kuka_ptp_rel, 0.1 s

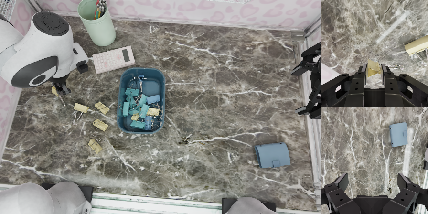R joints 1 -40 -1 -153 0 113 44, 335 -305 313, 1 1 -100, -100 -2 -1, 85. L joints 34 5 -31 -151 43 141 -31, 384 377 81, -11 38 -92, -76 -63 -17, 23. Camera 147 -3 754, 28 2 -96, 8 -100 0

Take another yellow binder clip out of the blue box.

L: PTP_REL {A1 -0.01, A2 0.03, A3 -0.02, A4 0.10, A5 -0.06, A6 -0.13, A7 0.07}
L: GRIP(4.1)
